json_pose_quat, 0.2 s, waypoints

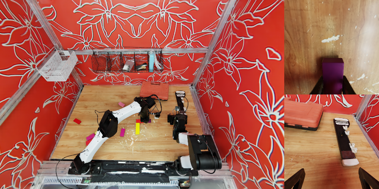R 353 -324 86, 88 -17 -44, -11 -98 15, 93. L 337 -89 22, 1 -15 -99, -100 0 -1, 28. Camera -121 -82 899, 64 3 -77, 1 -100 -2
{"right": {"position": [0.353, -0.324, 0.086], "rotation": [0.092, 0.848, -0.009, 0.521], "gripper": 0.093}, "left": {"position": [0.337, -0.089, 0.022], "rotation": [0.048, 0.706, -0.704, 0.055], "gripper": 0.028}}

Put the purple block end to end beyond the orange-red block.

{"right": {"rotation": [0.092, 0.848, -0.009, 0.522]}, "left": {"position": [0.335, -0.089, 0.020], "rotation": [0.050, 0.705, -0.705, 0.054], "gripper": 0.015}}
